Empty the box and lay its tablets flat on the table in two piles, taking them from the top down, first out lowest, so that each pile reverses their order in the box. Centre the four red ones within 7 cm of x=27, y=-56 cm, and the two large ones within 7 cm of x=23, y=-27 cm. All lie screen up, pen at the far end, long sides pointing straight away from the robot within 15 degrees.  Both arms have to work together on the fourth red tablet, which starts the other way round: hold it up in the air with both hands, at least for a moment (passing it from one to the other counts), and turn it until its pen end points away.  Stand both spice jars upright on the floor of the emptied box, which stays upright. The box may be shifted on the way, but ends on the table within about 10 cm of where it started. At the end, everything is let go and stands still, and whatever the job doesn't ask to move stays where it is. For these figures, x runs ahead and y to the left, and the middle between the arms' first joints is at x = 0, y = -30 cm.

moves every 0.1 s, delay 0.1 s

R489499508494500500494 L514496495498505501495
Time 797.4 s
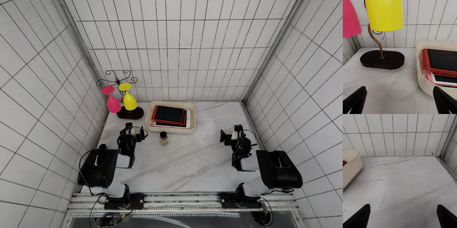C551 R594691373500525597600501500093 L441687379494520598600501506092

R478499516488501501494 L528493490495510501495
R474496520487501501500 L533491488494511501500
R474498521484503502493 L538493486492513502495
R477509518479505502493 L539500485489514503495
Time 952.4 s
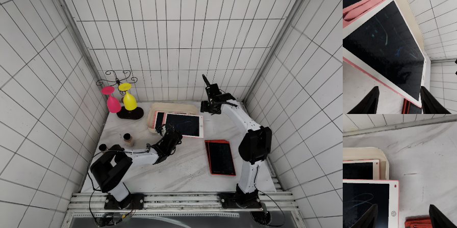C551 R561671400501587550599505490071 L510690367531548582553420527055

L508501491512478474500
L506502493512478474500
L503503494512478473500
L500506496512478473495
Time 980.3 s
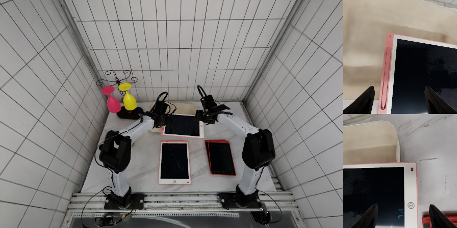C551 R552681391490587548598517489071 L492688390520582554597475502068

R526481518500498490500 L522485478510485475500
R525484516499498490500 L521481482512483474500
R524481514500498490500 L518479485513482473500
R518486507500498492500 L518480486514481473495
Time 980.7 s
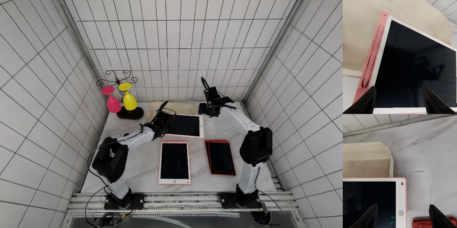C551 R558674399497586551599510489071 L498689380527574561589457513064

R513492501499498495500 L517481486514481473495
R508499497498498496500 L516483486514480473495
R506501497498498498500 L515482487514480473500
R504499499 L514483487514480473500
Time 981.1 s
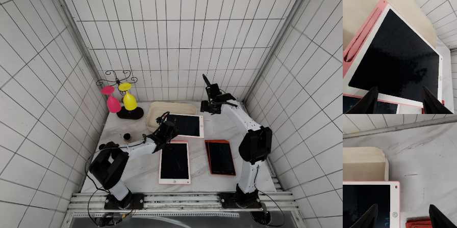C551 R561671400500586551599506489071 L505691373530562572575438522058

R504498500 L513483487514479473500
R504497500 L512487488513479472495
R504497501 L510493488512479473495
R503497501 L508502488511479474495
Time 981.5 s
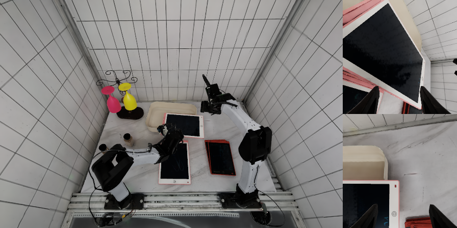C551 R561672400501587550599505489071 L512689368529547583555420525054

R503497501 L506505488510479475500
R503497501 L505506490511479474500
R503498501 L504506491511479474500
R503498501 L500511495511479474500
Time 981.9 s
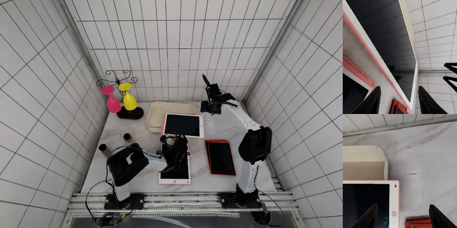C551 R561672400501587550599505489071 L517694363522534591533409526051

R503498501 L498512497511480474500
R503498501 L496504508511485479500
R503498501 L497494516511490483500
R503498501 L499487523511495488500
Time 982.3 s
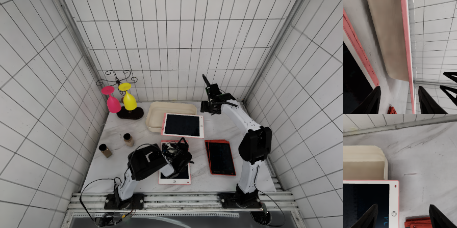C551 R561672400501587550599505490071 L519702363512523597513403522051

R502498500 L499488526511498492500
R500498500 L499492528510499496500
R499498499 L501495527510501499500
R498498499 L503494517508503500487
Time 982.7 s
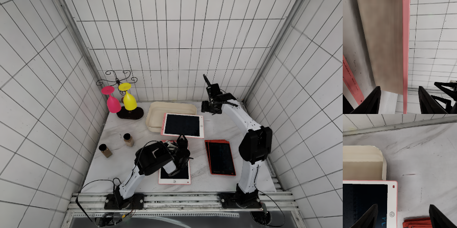C551 R562672400501587550599504490071 L518701371508513599502401512051

R498498500 L504494508505504501488
R498498499 L503494501503504502494
R498498499 L503495500502504502500
R498498499 L503497499501504502500
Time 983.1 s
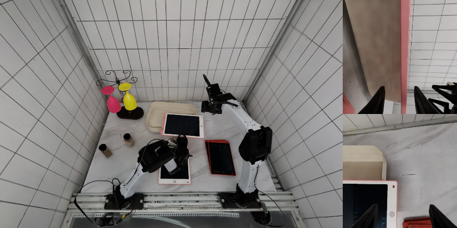C551 R562672400501587550599504491071 L518700374507508599501400508039

R498498500 L502498499501504502500
R498498499 L502499499500503502462
R498498499 L502499499500503503462
R498498499 L502500499500503503483
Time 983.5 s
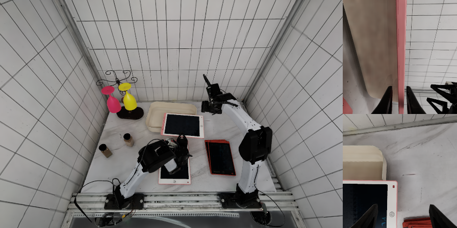C551 R562672400501587550599504491071 L519699374508506599500400507006

R498498499 L501501499500503503500
R498498500 L501505499499503504500
R499498500 L501505499498503504500
R500498500 L501495497498503504496
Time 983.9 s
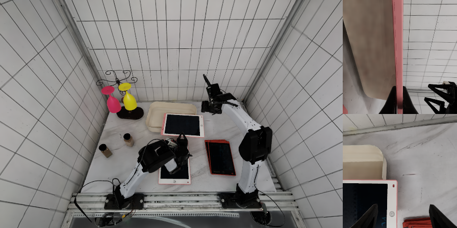C551 R562672400501587550599504491071 L519698374508505600499400506005

R499498500 L501488495498503504496
R499498500 L501483494498503504496
R499498500 L500479494499503504496
R500498500 L499478494500503503496
R499498500 L500477494501503502496
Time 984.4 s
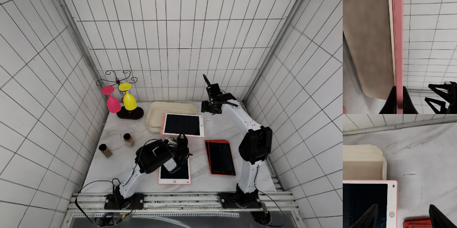C551 R562672400501587550599504491071 L518696374508508599502400508005

R499498500 L501477494501503501496
R499498500 L502475494502503500496
R500498500 L501474494502503499496
R500498500 L501472495503502498496
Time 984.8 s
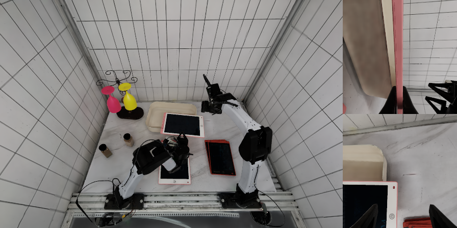C551 R562672400501587550599504491071 L519695373508510599505401510005

R499498500 L500473496503502498496
R499498500 L500475496504502497496
R500498500 L500477496504502497496
R500498500 L500478497504502497496
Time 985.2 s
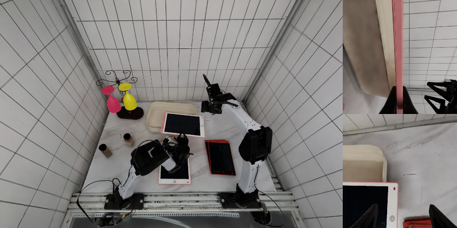C551 R562672400501587550599505491071 L519693373509511599506401510005

R500498500 L500478497504502497496
R499498500 L500478497504502497496
R500498500 L500478497504502497496
R499498500 L500478497504502497496
R500498500 L501479497504501497496
R499498500 L501484498503501497496
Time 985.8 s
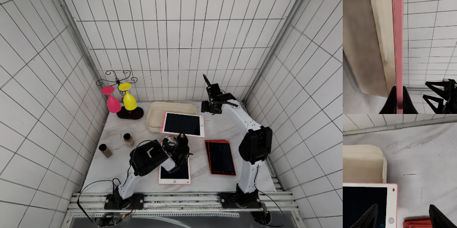C551 R562672400501587550599505491071 L518690372509509599505401509005

R500498500 L501491499502501498496
R499498500 L500497500
R500498500 L500498500
R500498500 L500498500
R500498500 L500497500
R499498500 L500497500
R499498500 L500498500
R500498500 L500498500
R500498500 L500498500
R500498500
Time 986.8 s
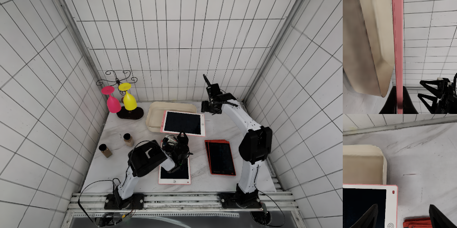C551 R562672400501587550599505491071 L519688372510508599504400507005

R499498500
R500498500
R500498500
R500498500
R500498500
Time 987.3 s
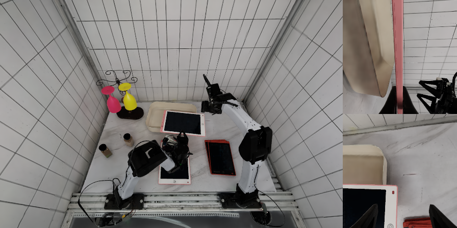C551 R562672400501587550599505491071 L519688372510507599504400507005

R500498500
R500498500
R500498500 L498488497499508501496
R500498500 L496476494498515502496
L492469487497522503496
L491468485496524503496
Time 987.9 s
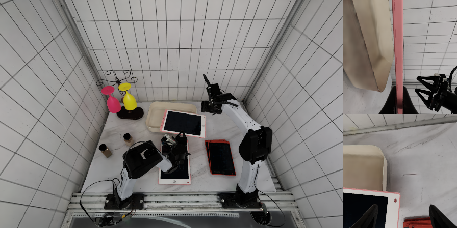C551 R562672400500587550599505491071 L517683370518508598504400507005

L489482479495526506496
L490496475494528508496
L490507471493529509496
L489511469493530509496
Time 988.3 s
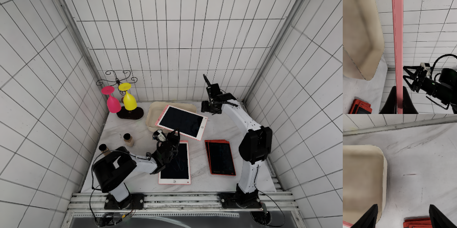C551 R562672400500587550599505491071 L509672363542510590508401508005

L489512467493530508496
L489512466494530507496
L490515465494531506496
L490517464494531506496
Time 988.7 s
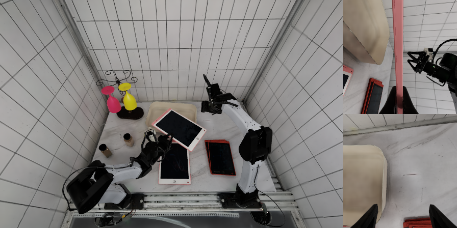C551 R562672400500587550599505491071 L502673355560516579514401509005

L490520463493532506496
L490520461494533506496
L490521460494533505496
L490523458494534505496
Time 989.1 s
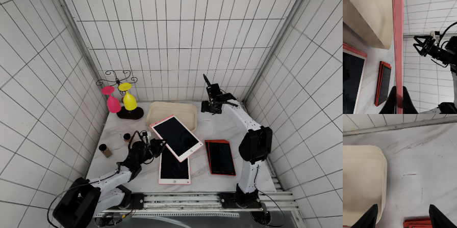C551 R562671400500587550599505491071 L495677347576522562521403509005

L490525458493534505496
L490525457493535504496
L491529459493535503496
L493530462493536502496
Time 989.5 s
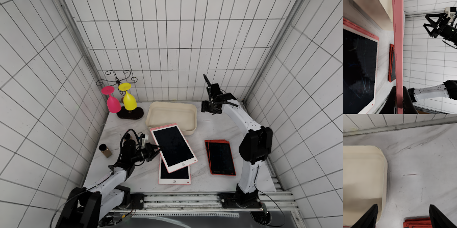C551 R562671400500586550599505491071 L489684338587529540529404508005

L506524479494535501496
L516516493494534500496
L516529491491526499496
L509542484489516498496
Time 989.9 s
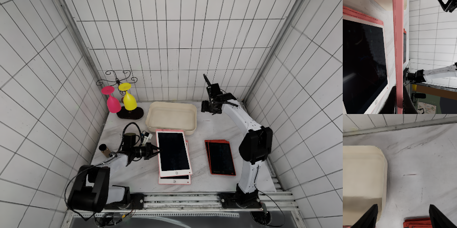C551 R562671400500586550599505491071 L490690339593534514534406495005

L502550477487508499496
L500548477483504500496
L500537484488503499496
L502519493495503497496
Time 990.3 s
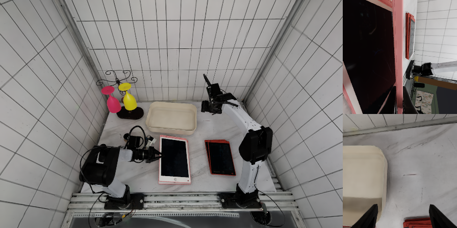C551 R562671400500586550599505491071 L491704335594535503535406501005

L502512495497502497496
L500514495497501500514
L498517494496501502511
L499521494495501507518
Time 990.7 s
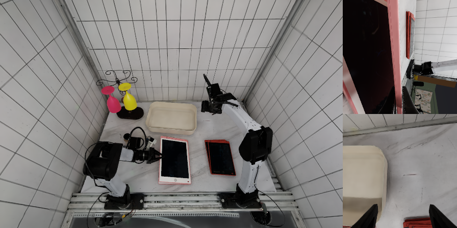C551 R562671400500586550599505491071 L491705335594533503533406497011

L500523492492501511509
L501524492491500515515
L501524492490500517510
L496520492491500513505
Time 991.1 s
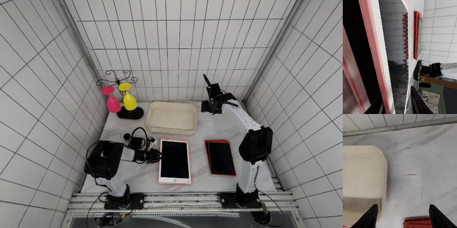C551 R562671400500586550599505491071 L492710335590544503544410496034

L492516493491500509500
L477511492492500505500
L467508492491500503500
L464506490491500502500
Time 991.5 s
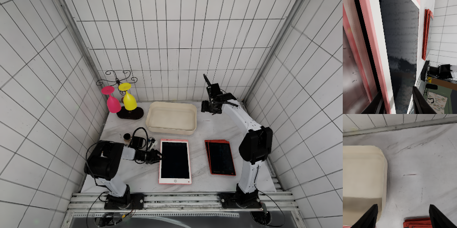C551 R562671400500586550599505491071 L486713337586550506551414496034

L474486485490503500500
L484467478488504498500
L493470476487504497500
L498481477487503497500
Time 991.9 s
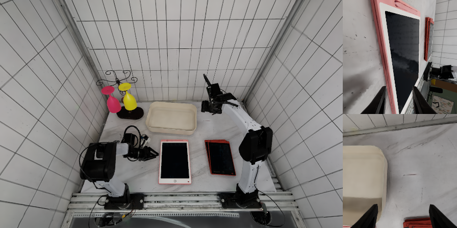C551 R562671400500586550599505491071 L479707339585552508553416491034

L501497475484502496500
L501503478483501497500
L501502482485500497500
L501502484486500496500
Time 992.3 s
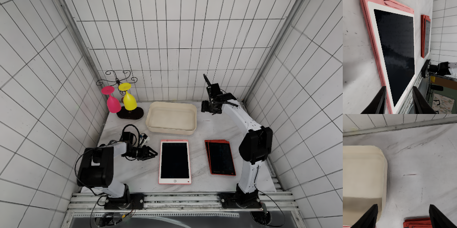C551 R562671400500586550599505491071 L478704337585553506553416491034

L501501485487500496500
L501501485487500497500
L502501485486500496500
L502501486486500496500
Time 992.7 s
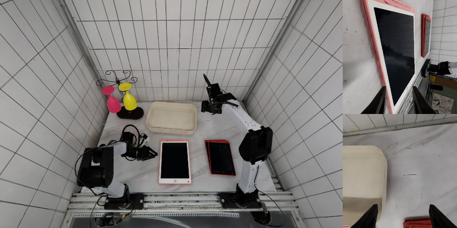C551 R562671400500586550599505491071 L478704337585553505553416491034

L502501486487500496500
L502501486487500497500
L502501486487500496500
L502501486487500496500
L502501486487500496500
L502501486487500496500
L502501486487500497500
L501501488488500497500
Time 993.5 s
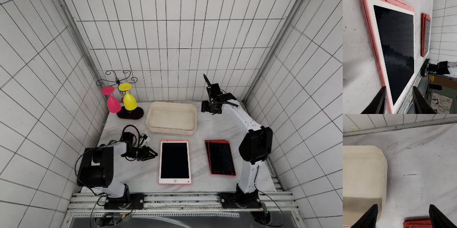C551 R562671400500586550599505491071 L479704336585552504552415493034

L501501490490500498500
L501500492492500498500
L500500493492499498500
L500500493493499498500
